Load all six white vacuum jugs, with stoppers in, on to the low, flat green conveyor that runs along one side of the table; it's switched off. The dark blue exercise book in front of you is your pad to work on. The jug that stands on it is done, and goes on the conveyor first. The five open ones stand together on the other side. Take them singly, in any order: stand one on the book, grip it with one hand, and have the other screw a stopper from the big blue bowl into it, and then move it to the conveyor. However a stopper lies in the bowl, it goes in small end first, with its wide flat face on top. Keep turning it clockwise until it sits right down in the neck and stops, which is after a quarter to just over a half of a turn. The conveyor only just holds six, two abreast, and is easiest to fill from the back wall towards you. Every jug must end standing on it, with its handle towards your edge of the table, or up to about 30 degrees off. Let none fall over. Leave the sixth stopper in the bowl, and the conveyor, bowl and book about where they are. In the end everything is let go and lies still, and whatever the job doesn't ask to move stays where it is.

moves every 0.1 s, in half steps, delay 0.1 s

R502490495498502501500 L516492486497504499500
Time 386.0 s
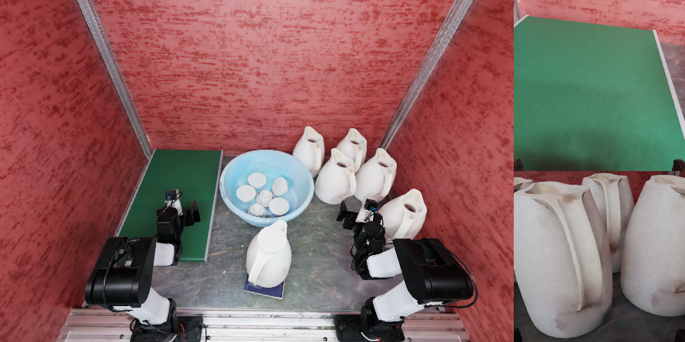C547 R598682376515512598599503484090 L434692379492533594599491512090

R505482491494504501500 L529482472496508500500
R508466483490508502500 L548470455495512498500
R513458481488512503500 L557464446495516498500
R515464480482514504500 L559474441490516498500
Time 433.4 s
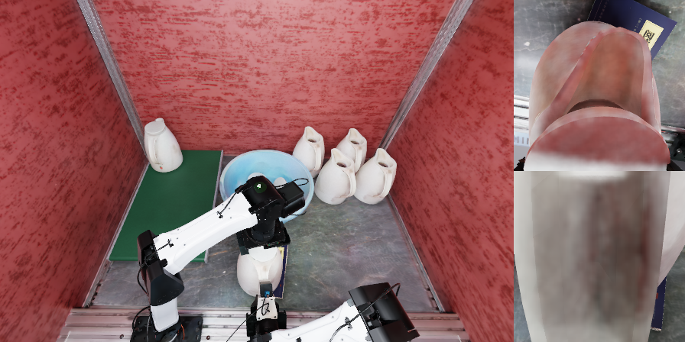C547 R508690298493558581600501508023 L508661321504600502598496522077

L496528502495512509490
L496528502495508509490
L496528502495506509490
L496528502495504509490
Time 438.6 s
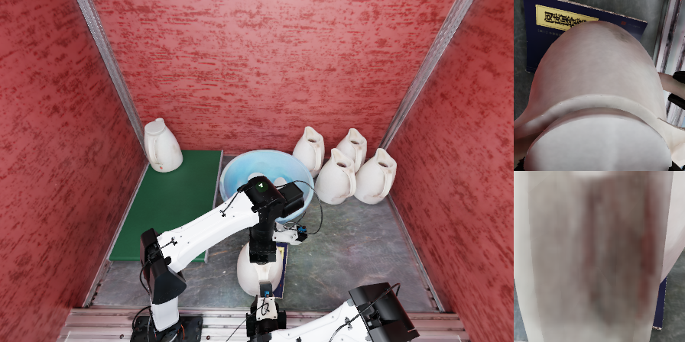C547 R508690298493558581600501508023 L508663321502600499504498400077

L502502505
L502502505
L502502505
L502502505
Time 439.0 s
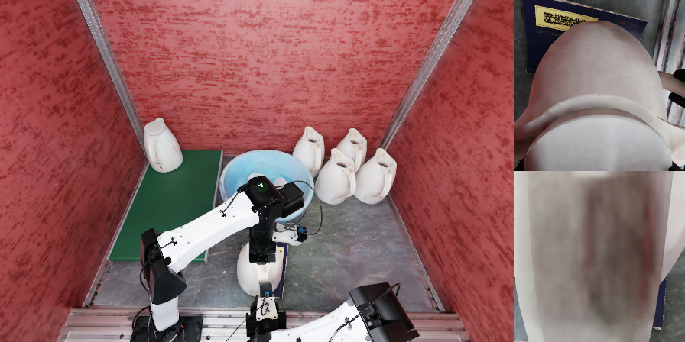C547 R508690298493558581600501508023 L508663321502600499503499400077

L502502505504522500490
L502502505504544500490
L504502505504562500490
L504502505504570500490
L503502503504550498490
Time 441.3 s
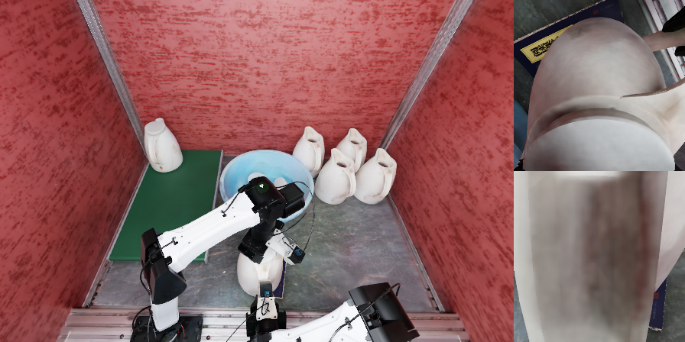C547 R508690298493558581600501507023 L508663322501600500443501418076

L504500498499528498490
L502500499500526500490
L502500499500526500490
L502500499500524500490
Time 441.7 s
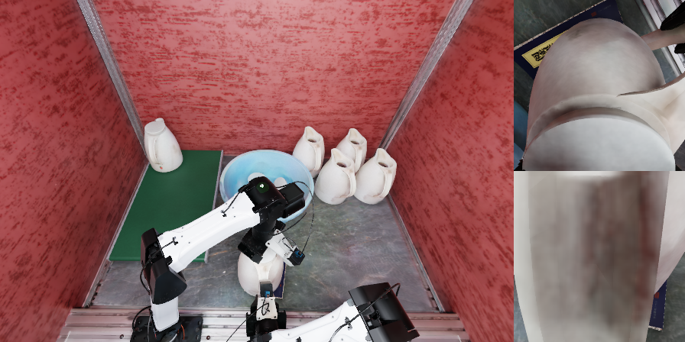C547 R508690298493558581600502507023 L508663322502600500442501419076

L502498499500538500490
L500498500502550499490
L500498500502562499490
L498498501503570501490
L496498500503562503490
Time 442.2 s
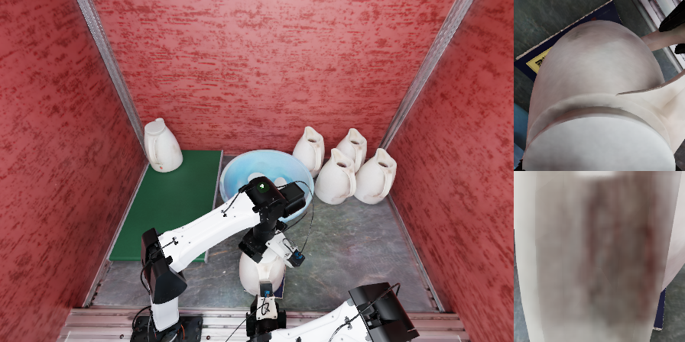C547 R508690298493558581600501508024 L510663321504600499434502425076

L489498500504552505490
L487498499505544506490
L485498500503538507490
L484498498503536507490
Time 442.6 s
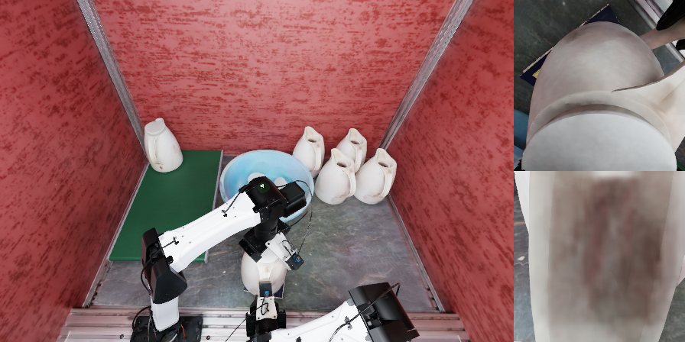C547 R508690298493558581600500508024 L511663322506600499428503431077

L482498499503534507490
L482498499503532507490
L482498499503532507490
L482498499503532507490
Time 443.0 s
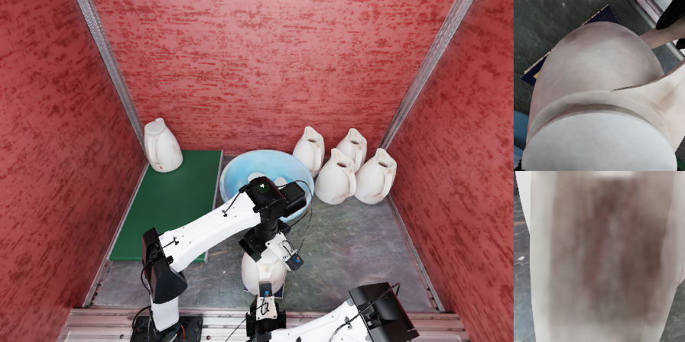C547 R508690298493558581600500508024 L511663322506600499427504432077

L482498499503532507490
L482498499503532507490
L482498499503532507490
L482498499503532507490
L491498500502520504490
L500500500500508500490
L500500500500508500514
L500500500500510500514
L499498498500508500511
R494504496 L500498496
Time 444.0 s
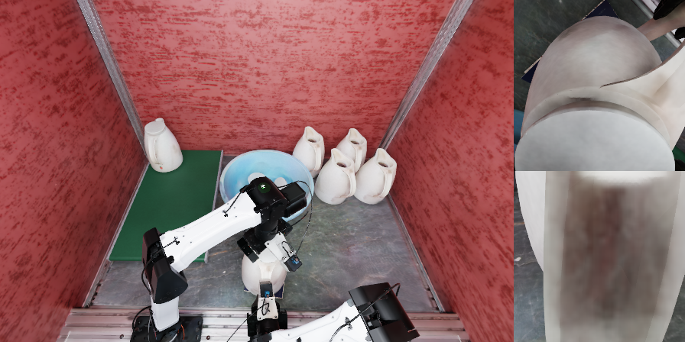C547 R509689298495557582600499508023 L510664323503600501423503436089

R491506495 L503492492496496495500
R491506495 L503492492495494494500
R492504492497500503540 L503476492499494487500
R492500488497500503540 L506460493503496481500
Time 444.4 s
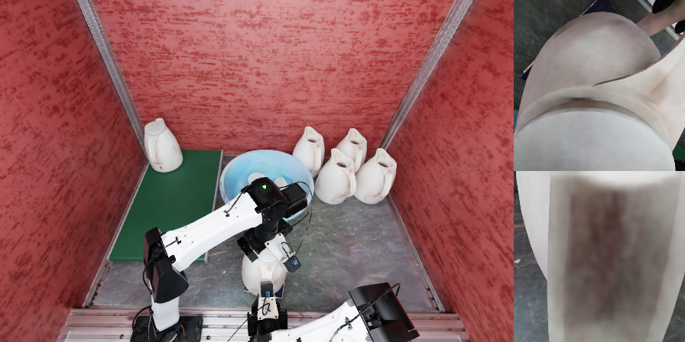C547 R509689298494556582600499508031 L510664323503600501423503437089

R492502488496500502537 L505430491510492469500
R497506488493500499507 L508400492517490460500
R500508489494500496500 L508398494519490459500
R502500471493500494500 L510414487515476460500
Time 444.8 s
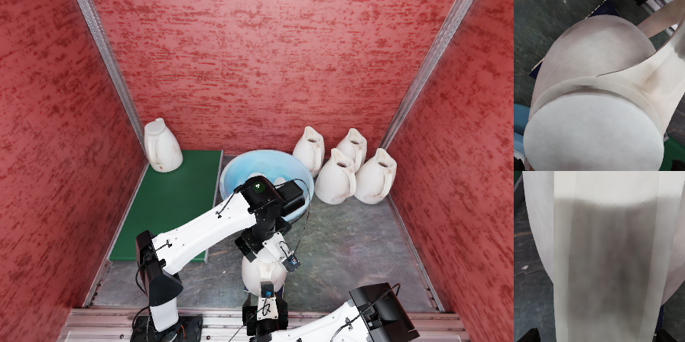C547 R508688298493555583600503507067 L510657322512599506424513436089

R504490455490498493500 L510438478509464465500
R517498431490490491500 L510456474503454468500
R537516420488486488500 L509464476501448469500
R541526436486490484500 L510470487503454472500
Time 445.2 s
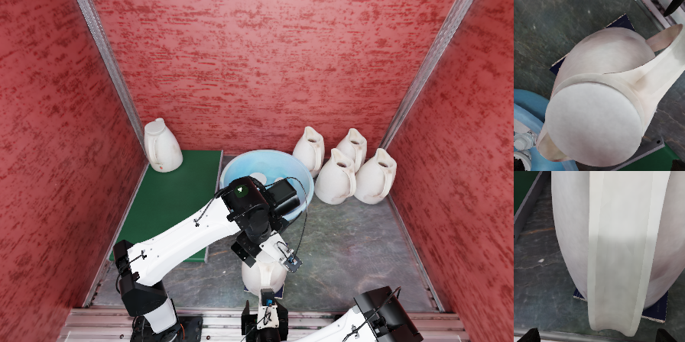C547 R507685290485554583599505514067 L510652317520597510436521426089

R559542450485490485500 L509470491503456472500
R570556460483488486500 L509472491503456472500
R578566463480486485500 L509472490503456472500
R575564477476484485500 L510470489502456471500
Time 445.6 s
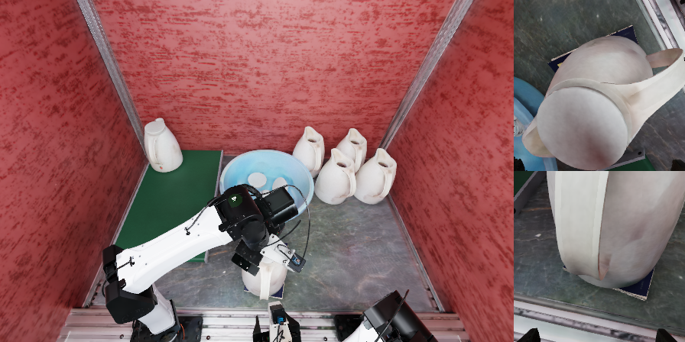C547 R517689284480554581597501523067 L509652314523596514451523416089

R575560497471486484500 L510470489503454468500
R569552509473488484500 L509470491501456469500
R560540526472492482500 L509470491501456469500
R552532538471496478500 L510470493501456469500
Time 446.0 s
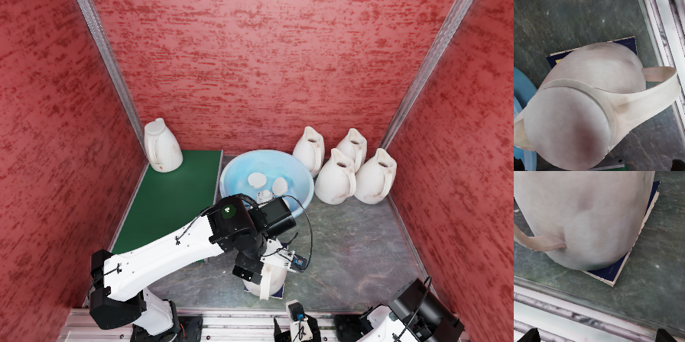C547 R527693287475560576595501531067 L509652311526595517468525408089

R554528548472498475500 L509474491501456469500
R552520549472496475500 L509474491501456469500
R550516548472492475500 L509472491503454468500
R548514549472492477500 L512470492502454466500
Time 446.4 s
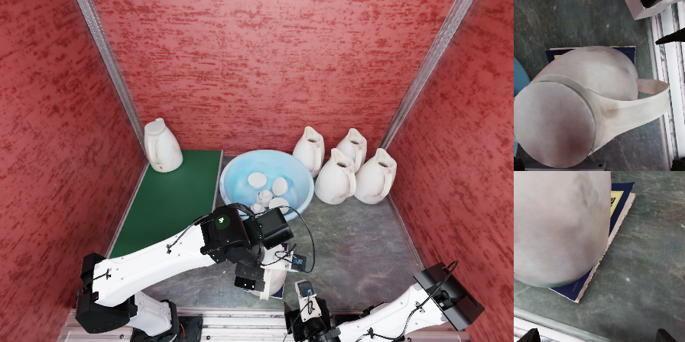C547 R536692299481567572596499527067 L508653308528594520486525404089

R547512547473492479500 L510472493502454466500
R548512544475490478500 L510472493502454466500
R545514541475488478500 L508472494502454466500
R544510540477486482500 L510470493502454466500
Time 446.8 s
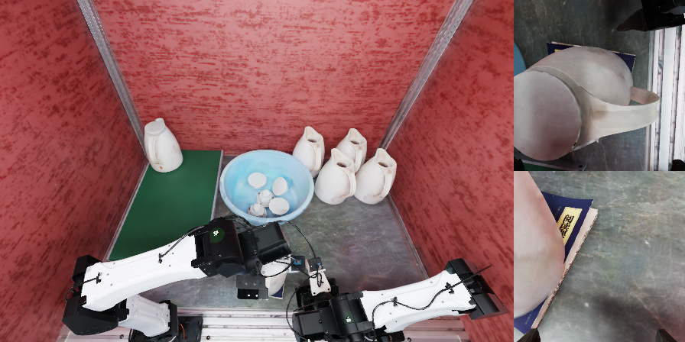C547 R546689311488571569598496522067 L508653304531592525504525403089

R542508536477484484500 L509470496502454464500
R538506536477482488500 L510472498502454464500
R535502535480482489500 L508472499502452464500
R531500536481480491500 L509472496503452463500
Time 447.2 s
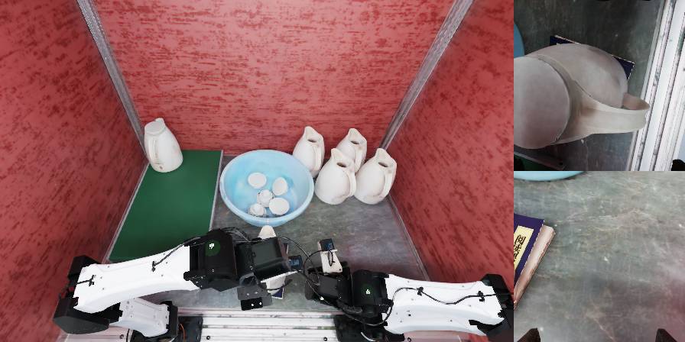C547 R557686321495574567598492516067 L507654301532590530522524405089

R521498532484478494500 L510472498503454463500
R514494536485476496500 L508474499503452462500
R507490541488474499500 L507474501503450462500
R499486542490474502500 L508474503503454462500
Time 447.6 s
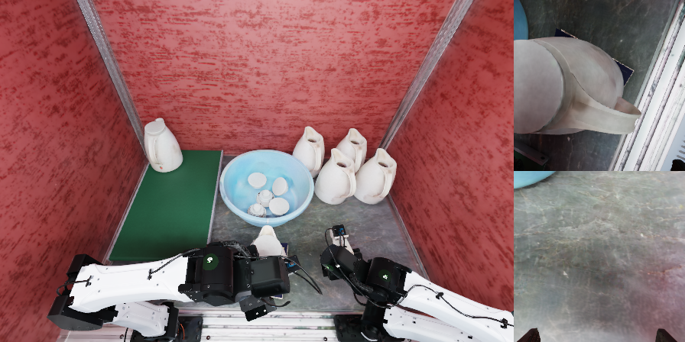C547 R569684329503577564598487512067 L507655298533587537539523411089

R490474552494472507500 L511474504503454462500
R485464564496472511500 L509476505503454462500
R482456574499472513500 L510476502503454462500
R479454581502470514500 L508480503502454460500
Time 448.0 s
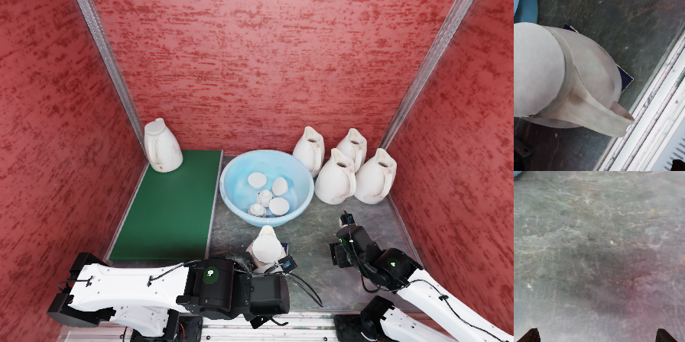C547 R577681337507579561598484510067 L507656296533584543555520419089

R478458584504468514500 L509480505502452460500
R478456589506470515500 L510482507500454461500
R480454594510470517500 L510484507500454461500
R485452599513470518500 L510488507501454462500
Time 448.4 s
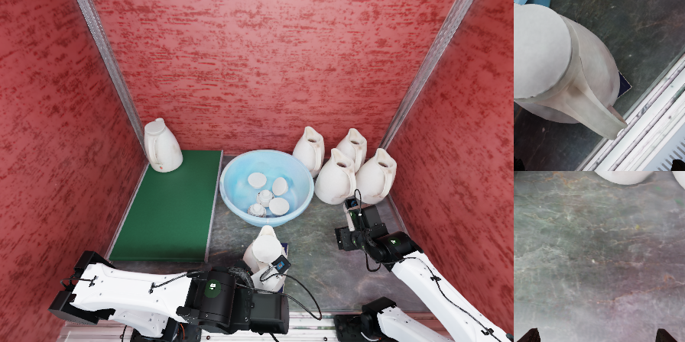C547 R582679347507582557598484511067 L507657295533581548570513430089

R489452599514470518500 L511492506501454462500
R490454601514470518500 L512494508501454462479
R492456604516470517500 L512498508502454464479
R494456605517470519500 L512498508502456464488
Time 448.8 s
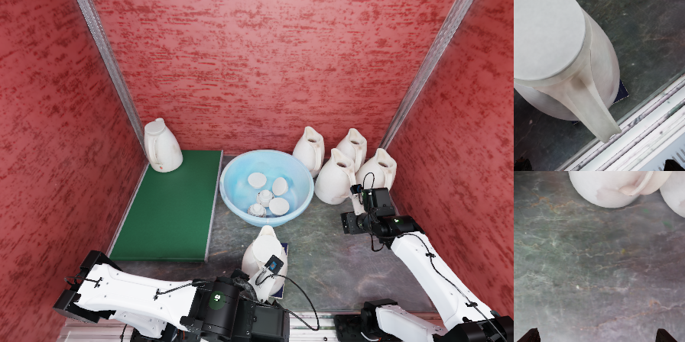C547 R588676359505582556598486512067 L507660294531578554582506443069

R497458606517470519500 L514500507502456464500
R500458607519470518500 L512502508502456464500
R501460607519472518500 L513500510502458464500
R488466582520472515500 L511494510501468469500
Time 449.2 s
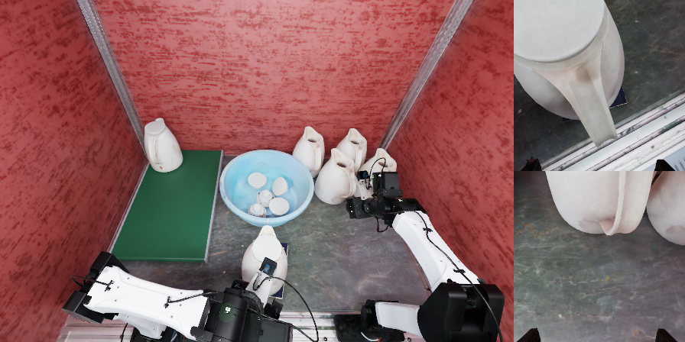C547 R595674371501582557599490513067 L507664293528576558591499458068

R485468575520472515500 L511492510502470471500
R483470571518472516500 L512492508503472472500
R488468577518476516500 L512494508504474474500
R489472573517476514500 L510494509505476476500
